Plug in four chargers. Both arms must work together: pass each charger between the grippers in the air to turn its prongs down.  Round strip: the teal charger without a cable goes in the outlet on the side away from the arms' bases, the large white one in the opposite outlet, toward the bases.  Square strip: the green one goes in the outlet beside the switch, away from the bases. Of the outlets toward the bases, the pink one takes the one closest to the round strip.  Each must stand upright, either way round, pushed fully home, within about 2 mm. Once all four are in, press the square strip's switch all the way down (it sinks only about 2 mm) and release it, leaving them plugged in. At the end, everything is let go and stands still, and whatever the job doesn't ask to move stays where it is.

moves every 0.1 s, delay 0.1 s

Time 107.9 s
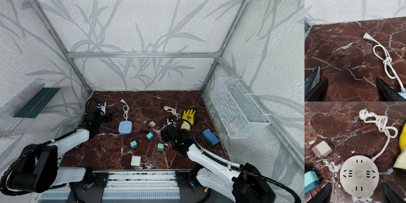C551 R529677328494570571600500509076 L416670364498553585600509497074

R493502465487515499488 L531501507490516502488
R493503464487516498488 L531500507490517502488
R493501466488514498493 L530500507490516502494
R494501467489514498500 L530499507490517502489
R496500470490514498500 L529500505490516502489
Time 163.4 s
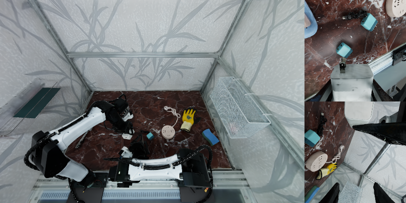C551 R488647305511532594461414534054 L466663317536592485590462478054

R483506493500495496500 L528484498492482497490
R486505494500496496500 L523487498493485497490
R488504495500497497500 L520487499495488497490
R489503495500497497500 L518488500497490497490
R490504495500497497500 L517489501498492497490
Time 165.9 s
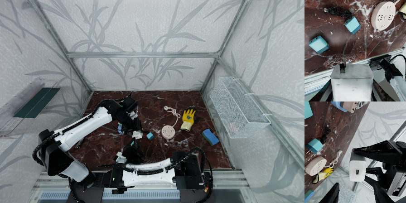C551 R480650302505532595454417531054 L480656315542590486591459510054

R498501508502500502500
R496502516504500504500
R497506522503500504500
R500506526501500504500
R499502523500500506500
R497497520500499507500
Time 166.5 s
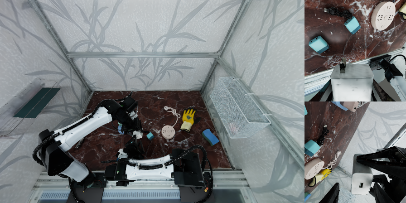C551 R481654309507530595452417529054 L480656315542590486591459510054

R495496516501499507500
R496498514501499506500
R498497511500500506500
R501496509500500506500
R502495506500500506495
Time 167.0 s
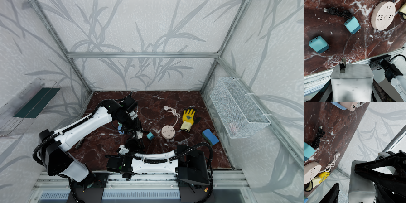C551 R480655314506530595452417529054 L480656315542590486591459510054

R503495504500500506495
R501495502500501506493
R501495502500501506495
R501495502500501506493
R501495502500501506495
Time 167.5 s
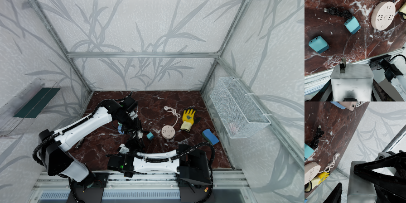C551 R481655314505530595452417528044 L480656315542590486591459510054

R501495502500501505460
R501497501500501504460
R501499500500500503470
R500500500500500502470
R499500500500500501471 L499501499500500501519
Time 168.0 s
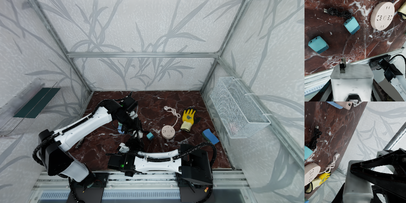C551 R481653315505529595455415529030 L481656315543589486590458510054

R498501499 L498501499500500501519
L498500500500500501517
L498500500
R503504505496502502490 L494492501
R508507510494505504490 L490484502
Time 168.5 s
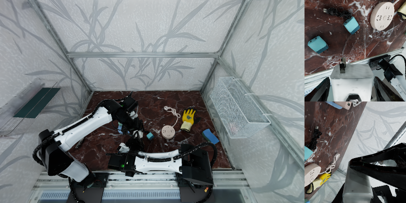C551 R481653315505530595457415529030 L481656315542589486591459510071

R515511515490508507490 L479477506501499502500
R519513517488510509490 L469476509501498503500
R517511513488509509490 L467481508501498504500
R517512510488509509490 L462488507502497506500
R517512508488509509490 L458493506504497508500
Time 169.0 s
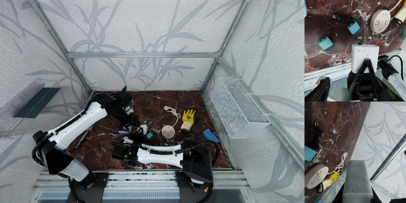C551 R488657322514540590471414543030 L473648319541590488591460512071

R518513508487509509490 L451495509505495509500
R513509505490507507490 L463494505505497507500
R516511505489509508490 L468498502505497507500
R520514506487511510490 L471504500505497508500
R526515508485515513490 L468507501506495510500
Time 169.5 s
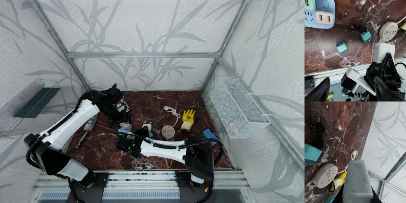C551 R493660326519551584484417554030 L461648323535594494593466517071

R529515508484517515490 L465508504507493510500
R527516503484517515490 L471509504508493510495
R526517500484518515490 L477511503508492510495
R525518497484518514490 L482513502508492510500
R525517495484519515490 L484513502508491510500
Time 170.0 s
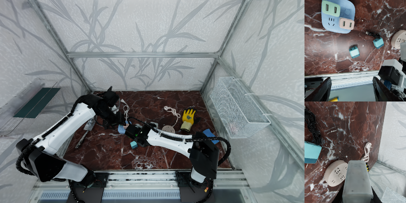C551 R505664331526567570514426566030 L452652323524597501595476521067

R524514494484519515490 L490515499509490510500
R523513492485519515490 L497516496509490510500
R522512490485519515490 L500518495510490510500
R520512489485520515490 L501518496510489510500
R519511487486520515490 L504519495510488509494
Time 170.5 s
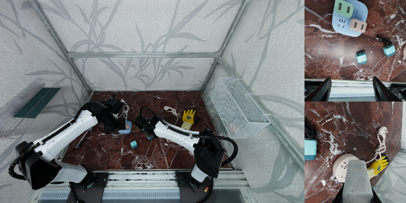C551 R515668332528581552545441567030 L451660320511599508596487527067

R519511486486521515490 L509519494510488508494
R517509485486521515490 L512519493510487508500
R517509484486521515490 L512519493510487508500
R515508483485521514490 L513519493509487508500
R514507482485521514490 L513522493508488508500
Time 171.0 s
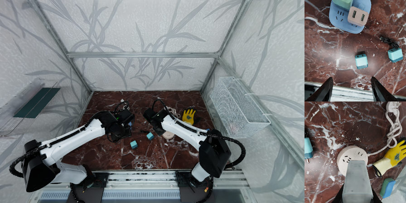C551 R523670331524591534572459556030 L458668315500599517594494533061

R512506481485521514490 L513523492507488508500
R510504481486521515490 L513523491507489508500
R508502481487522515490 L510520492507490507500
R507502481487522515490 L508517494506490506500
R506503481487521514490 L505514496506491505500
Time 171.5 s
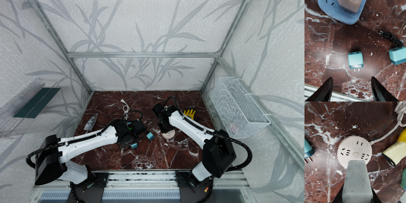C551 R529670329516597518591479535030 L467676310492597522592498539061

R505504481487519513490 L503512497505492505500
R502504482488515511490 L502509498505494505500
R501505482489514510490 L501506499504495504500
R500506483489513510490 L500504501504496503500
R500506484491509508490 L499501503504496502500
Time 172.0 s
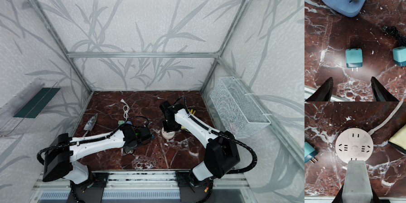C551 R532671326506600507599493514030 L470680307487596524590501544061

R498507487493505506490 L499500503504497502500
R496508489494502504490 L499500503504497503500
R495509492495501503490 L500500502504498503500
R495509494496500503490 L499500502503498503500
R496508495497500503490 L497499503503498503500
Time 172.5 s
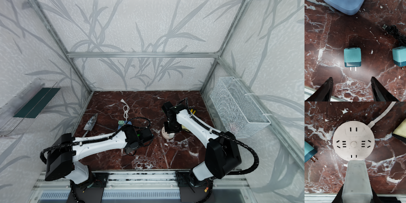C551 R533673324503600502600497507030 L471681306486596525589501546061

R496507494497500503490 L496499504503498502500
R496505495497500503490 L495499503503499502500
R496503495497499503490 L495499503503499503500
R496502495497499502490 L495499503503499503500
R496502495497499502490 L495499502502499503500
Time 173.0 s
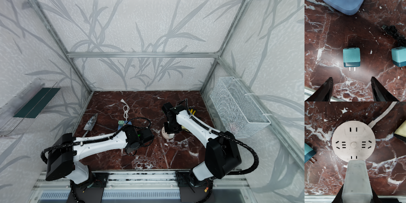C551 R533674324502600502600498507030 L471681307486596526589501546061

R497502495497499502490 L496499501
R498502496497499501490 L496500500
R499502497 L498500500
R500501497
R501501498
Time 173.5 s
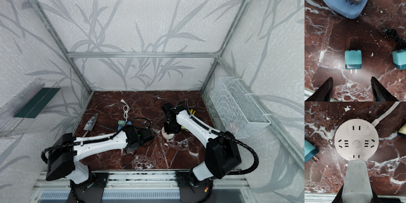C551 R532674323500600501600500507030 L470681307484595527588502547061

R501501498
hold
hold
hold
hold
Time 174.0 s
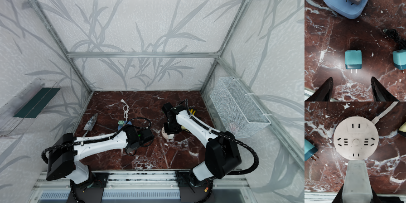C551 R532674322500600500600500507030 L470681307483595527588502547061

hold
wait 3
R499503502
R499507502499500500490
R498508502
R498510502
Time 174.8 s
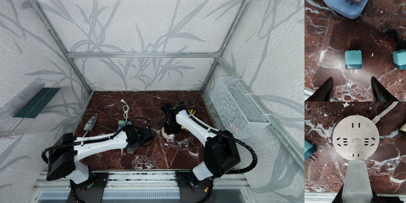C551 R532675322501600498600499507030 L470681307483595527588502547061

R498510503
R499508502
R500509501
R500508501
R500507500
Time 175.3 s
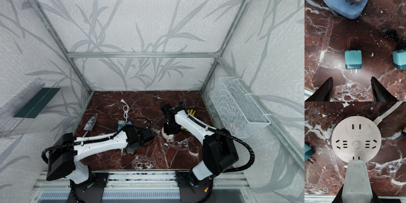C551 R532678323501600498600499507030 L470681307483595527588502547061

R500506500
R500504500
R500504500
R500503500
R500503500
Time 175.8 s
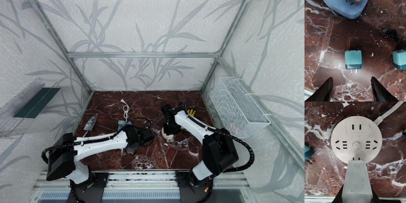C551 R532678323501600498600499508030 L470681307483595527588502547061

R500503500
hold
hold
hold
hold
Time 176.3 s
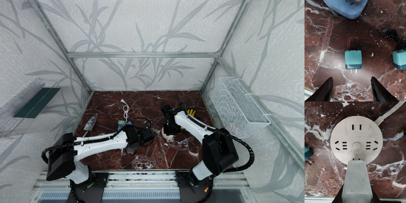C551 R532679323501600499600499508030 L470681307483595527588502547061

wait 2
R500501500
R500502499499501500490
R501503499498501500490
R501504499
R501504499498500499490
R501504499
R501504500498500499490
